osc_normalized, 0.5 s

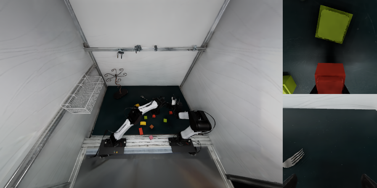R 401 -304 78, 90 4 -43, 4 -100 -2, 93. L 268 -89 42, -1 2 -100, -12 -99 -2, 31. Camera -133 65 886, 64 -1 -77, -2 -100 0

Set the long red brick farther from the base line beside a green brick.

[0.000, 0.000, 0.000, 0.000, 0.000, 0.000, -1.00, 0.003, -0.016, -0.085, -0.002, 0.003, -0.020, 1.00]
